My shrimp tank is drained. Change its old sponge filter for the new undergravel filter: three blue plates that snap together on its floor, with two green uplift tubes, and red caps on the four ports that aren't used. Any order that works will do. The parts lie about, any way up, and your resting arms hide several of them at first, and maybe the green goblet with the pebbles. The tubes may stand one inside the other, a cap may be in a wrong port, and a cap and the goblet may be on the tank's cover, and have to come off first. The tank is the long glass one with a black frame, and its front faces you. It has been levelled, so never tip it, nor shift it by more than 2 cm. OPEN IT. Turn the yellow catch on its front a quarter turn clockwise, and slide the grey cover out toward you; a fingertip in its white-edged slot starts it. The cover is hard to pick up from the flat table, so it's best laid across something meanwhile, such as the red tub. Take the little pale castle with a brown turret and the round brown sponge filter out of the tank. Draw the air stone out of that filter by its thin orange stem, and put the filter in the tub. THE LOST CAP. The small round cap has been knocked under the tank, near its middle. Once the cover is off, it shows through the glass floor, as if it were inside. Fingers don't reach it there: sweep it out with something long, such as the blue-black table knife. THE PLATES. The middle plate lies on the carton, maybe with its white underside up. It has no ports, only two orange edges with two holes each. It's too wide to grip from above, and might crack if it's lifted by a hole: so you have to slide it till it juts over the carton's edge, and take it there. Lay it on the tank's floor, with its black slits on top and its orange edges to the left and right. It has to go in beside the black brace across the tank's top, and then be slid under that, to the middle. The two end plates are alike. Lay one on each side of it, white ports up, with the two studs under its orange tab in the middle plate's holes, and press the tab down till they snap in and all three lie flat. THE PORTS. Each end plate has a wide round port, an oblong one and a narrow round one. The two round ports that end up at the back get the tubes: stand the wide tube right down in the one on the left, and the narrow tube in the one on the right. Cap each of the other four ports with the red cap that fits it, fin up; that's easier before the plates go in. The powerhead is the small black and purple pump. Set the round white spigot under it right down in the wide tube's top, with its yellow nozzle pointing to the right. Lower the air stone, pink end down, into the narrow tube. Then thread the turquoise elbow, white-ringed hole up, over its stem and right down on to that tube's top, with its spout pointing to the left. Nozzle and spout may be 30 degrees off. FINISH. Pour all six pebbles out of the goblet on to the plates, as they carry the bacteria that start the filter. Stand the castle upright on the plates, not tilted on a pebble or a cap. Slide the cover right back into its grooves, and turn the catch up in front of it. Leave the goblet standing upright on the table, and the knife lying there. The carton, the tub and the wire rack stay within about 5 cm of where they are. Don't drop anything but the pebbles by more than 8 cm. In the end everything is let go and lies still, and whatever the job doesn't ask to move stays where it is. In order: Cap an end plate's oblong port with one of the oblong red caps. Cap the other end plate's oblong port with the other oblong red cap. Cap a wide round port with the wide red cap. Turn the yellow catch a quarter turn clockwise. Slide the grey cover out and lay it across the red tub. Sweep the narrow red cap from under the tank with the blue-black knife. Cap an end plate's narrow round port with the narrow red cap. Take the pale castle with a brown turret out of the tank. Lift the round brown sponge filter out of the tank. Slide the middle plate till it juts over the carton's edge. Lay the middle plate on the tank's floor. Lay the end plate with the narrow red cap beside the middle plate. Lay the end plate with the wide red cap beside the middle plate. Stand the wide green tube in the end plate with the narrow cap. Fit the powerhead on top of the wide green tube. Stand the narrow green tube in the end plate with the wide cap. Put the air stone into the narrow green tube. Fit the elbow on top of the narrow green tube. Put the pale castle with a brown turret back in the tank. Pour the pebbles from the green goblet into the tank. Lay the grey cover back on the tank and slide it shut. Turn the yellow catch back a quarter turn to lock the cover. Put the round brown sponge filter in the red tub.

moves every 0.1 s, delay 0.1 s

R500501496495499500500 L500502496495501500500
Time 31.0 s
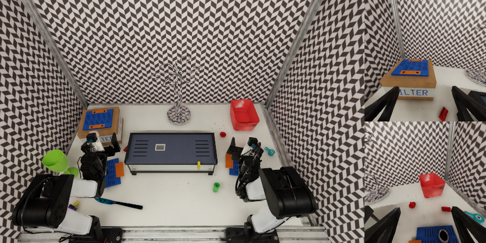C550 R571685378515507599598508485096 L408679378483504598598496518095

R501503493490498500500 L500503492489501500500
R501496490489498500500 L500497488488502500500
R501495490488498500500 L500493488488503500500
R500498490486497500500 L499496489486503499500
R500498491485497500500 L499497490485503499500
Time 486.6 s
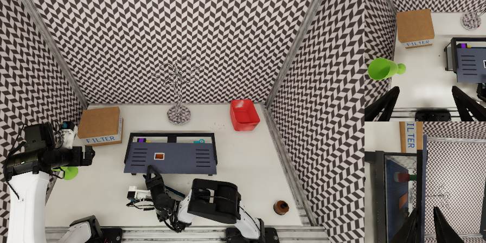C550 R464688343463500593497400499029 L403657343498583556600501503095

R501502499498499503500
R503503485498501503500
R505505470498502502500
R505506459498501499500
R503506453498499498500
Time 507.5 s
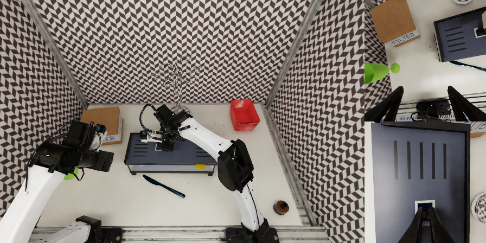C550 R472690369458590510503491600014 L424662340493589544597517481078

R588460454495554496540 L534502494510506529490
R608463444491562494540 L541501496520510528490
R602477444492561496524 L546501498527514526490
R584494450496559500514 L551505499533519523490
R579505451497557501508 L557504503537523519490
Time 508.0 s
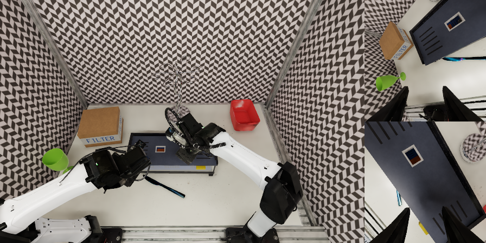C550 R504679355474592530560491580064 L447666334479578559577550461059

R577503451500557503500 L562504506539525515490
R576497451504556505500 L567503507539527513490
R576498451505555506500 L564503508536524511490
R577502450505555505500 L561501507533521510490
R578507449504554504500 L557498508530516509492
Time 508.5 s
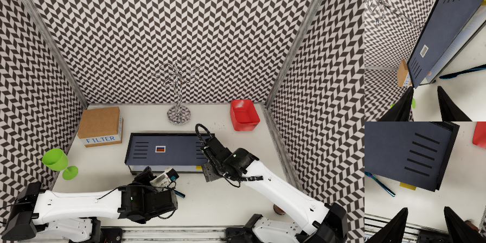C550 R535681338496591541597493525068 L472675333496546589547579461041

R579509449503554502500 L554498506527512508500
R580511449503553501500 L550499505525508508500
R581511449503552500500 L548500504524504509500
R576511451503547499500 L546500503522501509500
R570511454503543498500 L544500502520498508500
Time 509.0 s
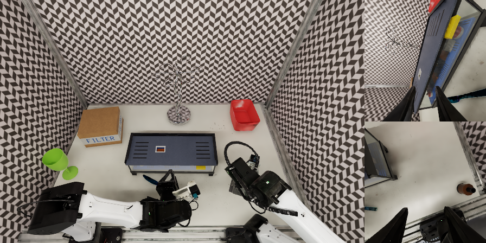C550 R564684321519589541592499461068 L492682334508521597526594477035

R557509461502533498500 L543500501517495509500
R545509468501525498500 L544500501515493509500
R532507476501515498500 L550501501513491509500
R522507483501508500500 L552507500510491510500
R518509491502504500500 L538506506506492507500
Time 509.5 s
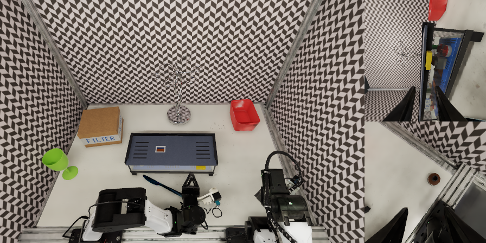C550 R587686307540587529559500419068 L513690336504503600507600497035

R518511497504502500500 L523502513503494504500
R517520507505497499500 L507495512502495501500
R517527516506493498500 L502497508501497499500
R517533523506489497500 L498503505
R519534526507490496500 L498506502
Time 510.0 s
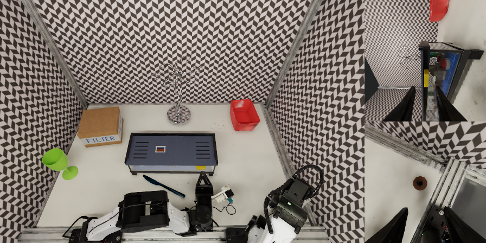C550 R597694302543588520545498411068 L522690338499499600502600501035

R518533524506493497500 L499506502
R516532521505494498500 L499506502
R511519518506495498500 L499506501
R508506515507496497500 L499504501
R504497514508496496500 L500501501
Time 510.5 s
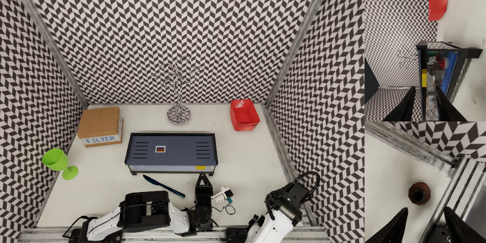C550 R602708306541589520548497413068 L521692338498499600501600501035

R501497511506496497500
R499499508505497499500
R498500507504497499500
R498500506504498499500
R498500504503498500500
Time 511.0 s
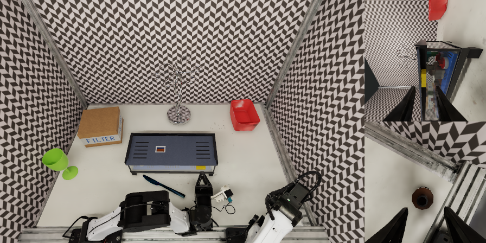C550 R603707308543587525550500413068 L521692338498499600502600501035

R498500502
hold
hold
hold
hold
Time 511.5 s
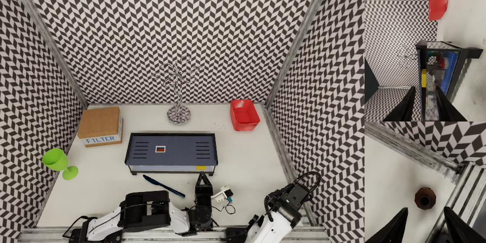C550 R603707309543586528552502414068 L521692338498499600502600501035

L502499506
L503499511
L504499514
L504500511
L504500508500502502500
L505500507500503502500
L505499508
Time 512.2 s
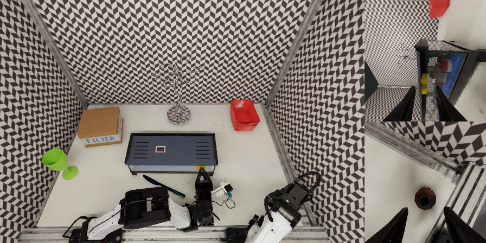C550 R603707309543586528552502414068 L521691343496499600502600501035

L504498510
L504497510
L505497506
L505496503
L505496500
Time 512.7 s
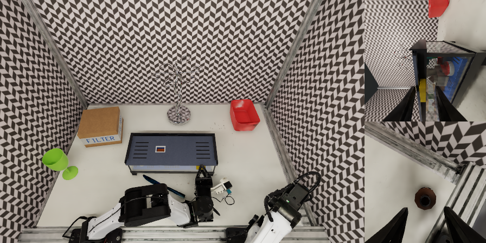C550 R603707309543586528552502414068 L521692346496499600501600501035

L504497500500502499495
L503497500500502499495
L503496500500502499492
L503498500500502500492
L502499500500502501492
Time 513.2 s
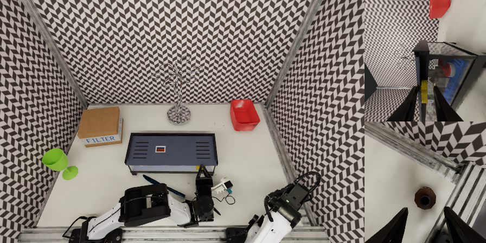C550 R602707309543586527552502414068 L522691346496499600503600501027

L502500500500501502492
L502502500500501503492
L502503500500501503492
L502504499500501504493
L501504499500501504495
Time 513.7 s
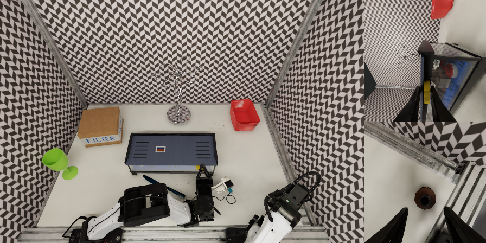C550 R602707309543586527552502414068 L522690346496499600505600502017

L501504500500501504495
L501504500500501504506
L501504499500501503500
L501504499500501503500
L501503500500501501506
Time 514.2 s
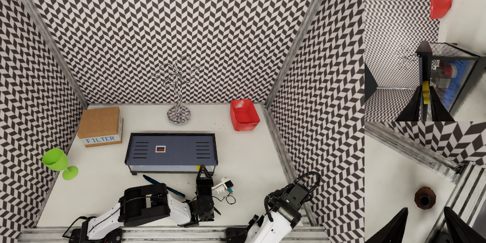C550 R602707309543586527552502414068 L522691346497499600502600502014

L498500500500499498506
L497499500
L497499500500499497506
L497500500
L497500500
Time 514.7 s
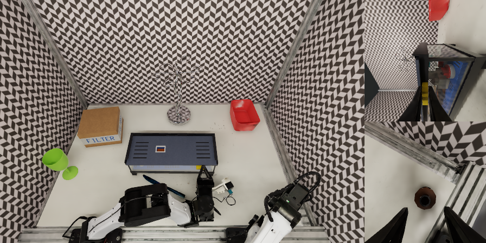C550 R602707309543586527552502414068 L523691346499498600500600502010

L497499500
L497500500
L497500500
L497500499
L497500500
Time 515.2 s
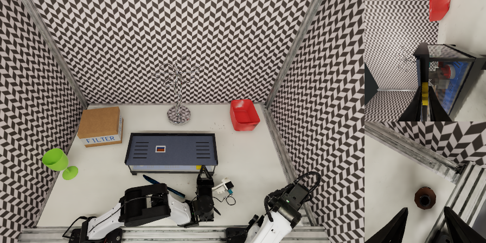C550 R602707309543586527552502414068 L523691346499498600501600502010

L498500500
hold
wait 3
L498499500499499487500
L498497500499499474500
L497496500499499458500
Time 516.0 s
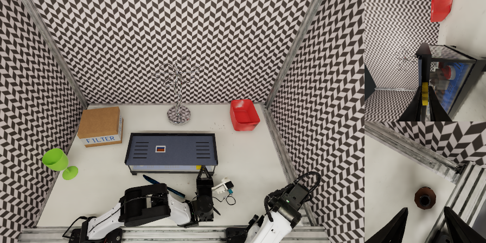C550 R602707309543586527552502414068 L523691346499498600509600502010

L496495500499499449500
L495494500499499441500
L494493500499499432500
L492492500499499425506
L489491500499498418506
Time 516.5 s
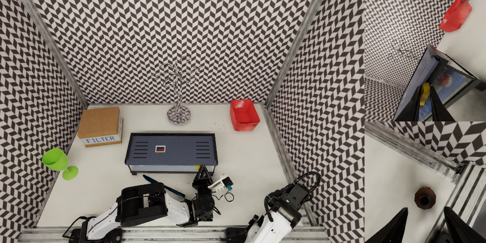C550 R602707309543586527552502414068 L522690346501500600550586499016

L487491500499497413506
L484491500499495410506
L482493501499494418506
L481494501498493427506
L481496502499492446500
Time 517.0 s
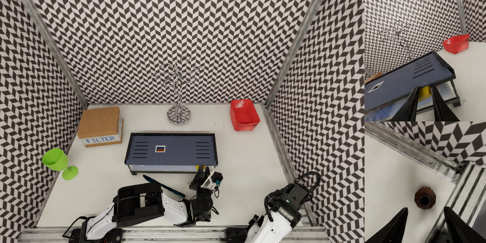C550 R602707309543586527552502414068 L522688346506501600594534494023

L482499502498491465500
L484501504499491484506
L485501504499491493500
L485502505499491498500
L484502505499491500506
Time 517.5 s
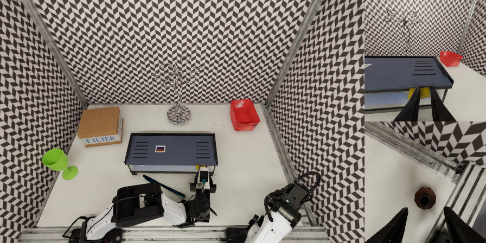C550 R602707309543586527552502414068 L521687345507500600600495493017

L484502505499491501500
L484503505499491502500
L484503505499490502506
L484503505499490502500
L483503505499490503500
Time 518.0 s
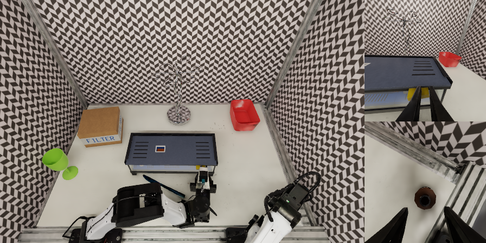C550 R602707309543586527552502414068 L521687345508500600599493492013

L483503505499490503506
L482503505499490503500
L482503505499489503500
L485503505499491503506
L495500504499496503500
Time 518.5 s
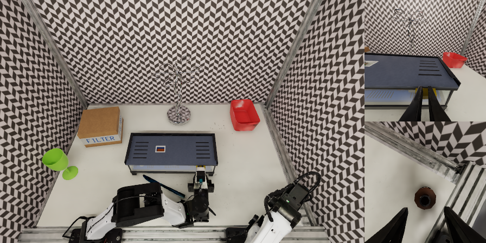C550 R602707309543586527552502414068 L517687345501501600600492500007

L501500502499500504506
L503500502500501504506
L504500502500501504500
L504500502500502503506
L504500502
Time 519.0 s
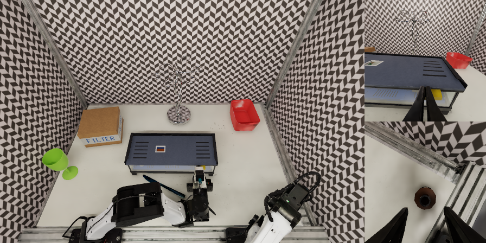C550 R602707309543586527552502414068 L515687345497501600600493503001

L504500502500502502506
L505500502
L505500502
L495500493499503501500
L486501484499505501500
L472503484497509502500
L465503486495513501500
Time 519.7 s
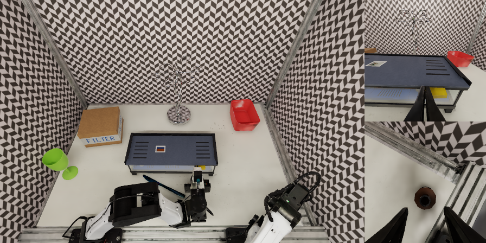C550 R602707309543586527552502414068 L511689345498502600600498502000

L475498490496513497500
L482491493496514492500
L486491495496514492500
L482494496496513494500
L488491496497511493500
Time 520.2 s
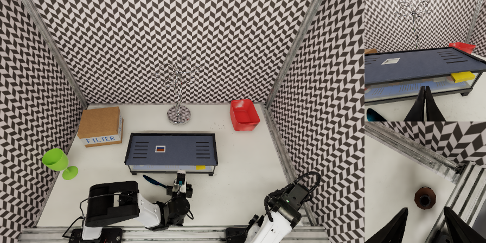C550 R602707309543586527552502414068 L496691342509509599599505491000

L494490497498509492500
L497491498499508492500
L497491500499506493500
L498490500500505492500
L500487500500505491500
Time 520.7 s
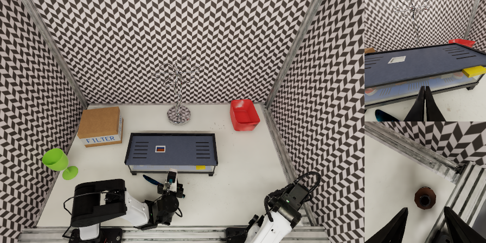C550 R602707309543586527552502414068 L490692343514513598599506485000

L500488500501505492500
L499487500501504491500
L500486500501504491500
L503485498501504491500
L506484498502504490500
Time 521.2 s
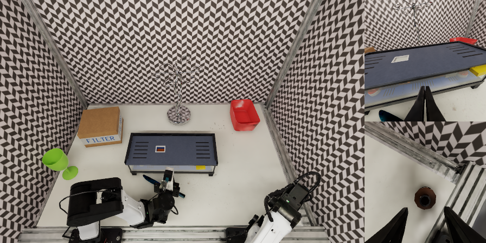C550 R602707309543586527552502414068 L487693344515515598598507484000

L507485497502503491500
L507487497502503491500
L507487497501503492500
L507487497501503492500
L506488497501503493500
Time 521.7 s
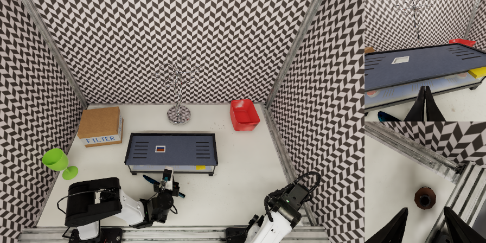C550 R602707309543586527552502414068 L487692344516514598598505483000

L504490498501502494500
L503495499501501496500
L501498499
hold
L500502499
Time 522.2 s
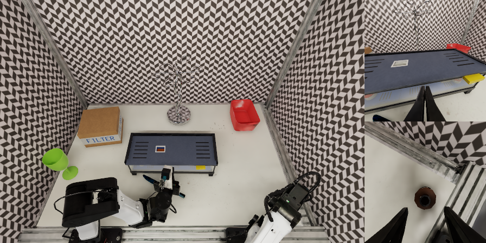C550 R602707309543586527552502414068 L488689344518511598598498482000

L500502499
L500502499
L500502499
L500502499
L500502499
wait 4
L500501503
L501501506
L501501508
L501501510
L501501512
L502500513
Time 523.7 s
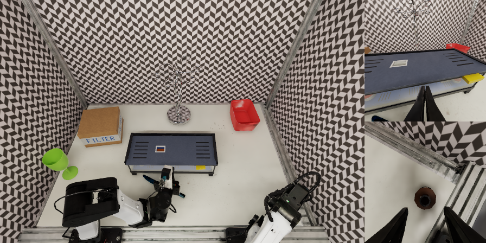C550 R602707309543586527552502414068 L488689344519512597598498481000

L503499513
L504498513
L504497513
L504497514
L503497514
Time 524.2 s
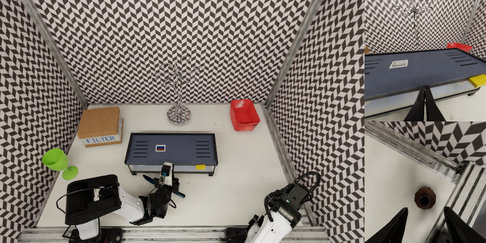C550 R602707309543586527552502414068 L488690348519513597598499481000

L503497515
L500500500500500500500
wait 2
L499500502
L501500492501499503534
L503500480501498505534
L508500480505497515520
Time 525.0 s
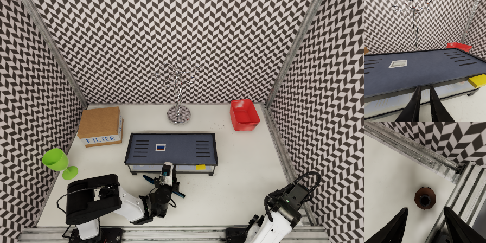C550 R602707309543586527552502414068 L488690347520513597598500480024

L513499484509497525500
L519499493513495537500
L525497495515494544500
L529495495515493549500
L529494494514492551500
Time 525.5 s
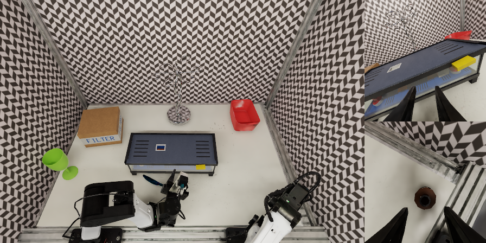C550 R602707309543586527552502414068 L497691341515508598591537483034

L528495494512491553500
L528496494511491554500
L528498493508491555500
L529499493506491555500
L528499493504491552500
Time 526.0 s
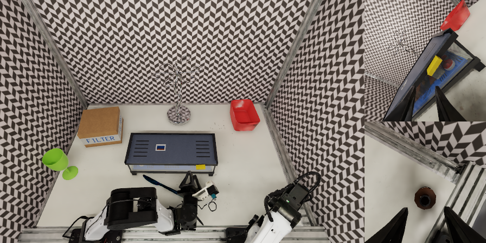C550 R602707309543586527552502414068 L511691338506500600551586497034

L528500493503492549500
L520501502501494537500
L513500511500495525500
L505499511500497514500
L504500508500498508500
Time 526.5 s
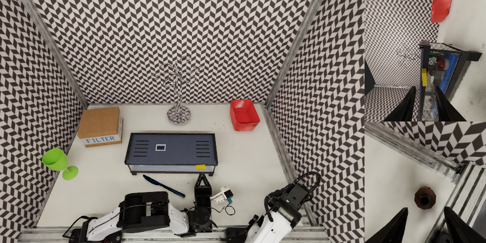C550 R602707309543586527552502414068 L521691338499498600507600502034

L502502505500498505500
L502502503500499503500
L502502503
L502502503
L502502503
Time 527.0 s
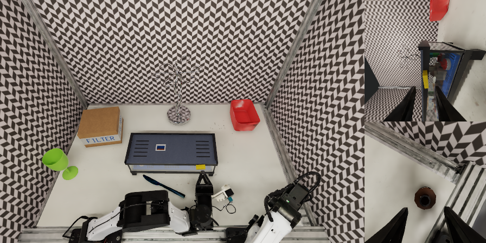C550 R602707309543586527552502414068 L522690339498498600502600502034

L501502502
hold
hold
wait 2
L500500506
L501499511
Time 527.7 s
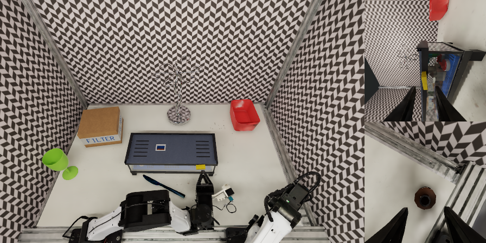C550 R602707309543586527552502414068 L522691339498498600502600502034

L501499514
L502498510
L504496507501503498500
L504495506501503498500
L504495507501503498500
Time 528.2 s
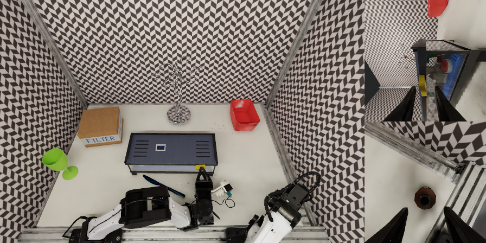C550 R602707309543586527552502414068 L521692344495499600499600501034

L503495509500502497500
L503494509500502497500
L504494506500502497500
L504492503501503496500
L504491500501503496495
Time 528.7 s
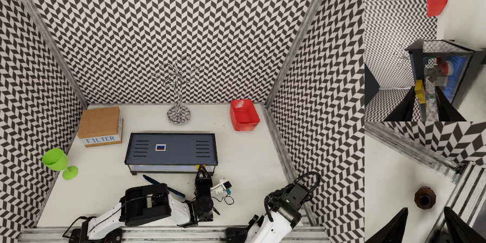C550 R602707309543586527552502414068 L521693347495499600498600501034

L504491500501502496495
L503491500501502496492
L503491500501502496492
L502492499501502496492
L501493499501501497492
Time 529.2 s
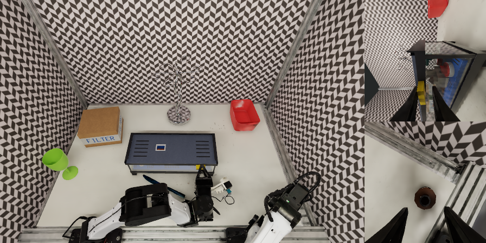C550 R602707309543586527552502414068 L521692347496499600500600501022

L501494500500501498492
L501495500500501499492
L501496499500501500494
L500497500500500500495
L499498500500500500495
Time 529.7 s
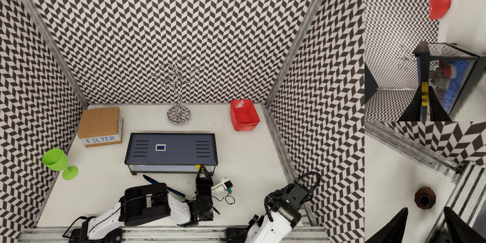C550 R602707309543586527552502414068 L522691347497498600502600502010

L499499500500500500495
L499499499500500500495
L499499500500500500506
hold
hold
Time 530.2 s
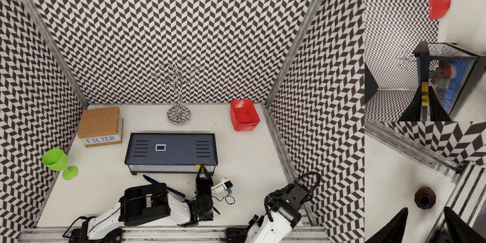C550 R602707309543586527552502414068 L522691347497498600501600502010

hold
hold
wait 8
L499498499500500488500
L499496500500500477500
L499495500500500463500
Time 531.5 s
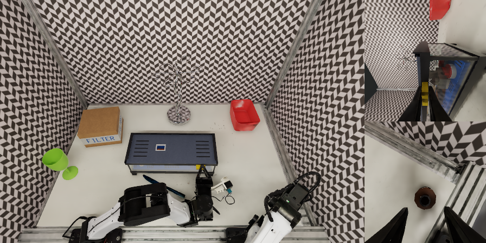C550 R602707309543586527552502414068 L522691347498498600505600502010

L498494500500499454500
L497493499500499448500
L496493499499499446500
L495494500499500445500
L495494500499499445500
